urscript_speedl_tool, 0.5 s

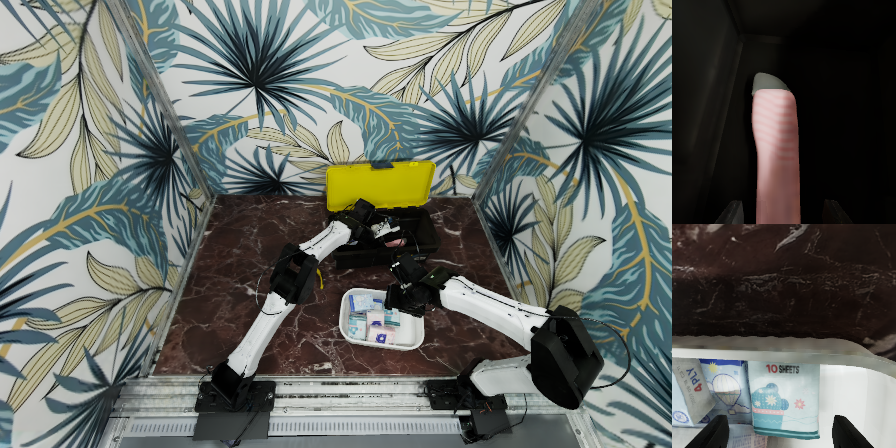R 196 805 333, -16 97 19, 97 20 -17, 58. L 186 842 583, 69 71 13, 21 -2 -98, 44. Camera 880, 1 78 63, 100 -2 0

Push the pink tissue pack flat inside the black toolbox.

speedl(in_tool([0.000, 0.000, 0.000, 0.00, 0.00, 0.00]), a=5) # right
rq_move(90) # right
speedl(in_tool([0.010, 0.010, -0.148, -0.02, 0.01, -0.02]), a=5) # left
rq_move(130) # left
